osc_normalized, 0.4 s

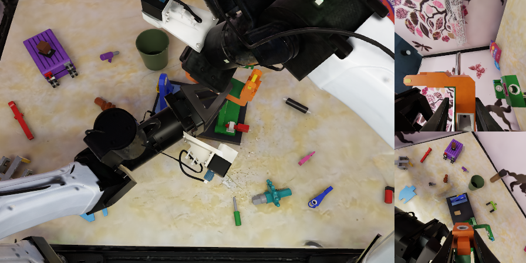R 305 23 301, 41 44 -80, 87 -47 18, 28. L 275 -23 249, 54 -83 13, 23 -1 -97, 38. Camera -2 12 712, 41 1 -91, 1 -100 -1

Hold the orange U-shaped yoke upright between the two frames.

[0.001, 0.006, 0.011, -0.007, -0.029, 0.027, 1.00, -0.063, 0.079, -0.019, 0.000, 0.000, 0.000, 0.19]
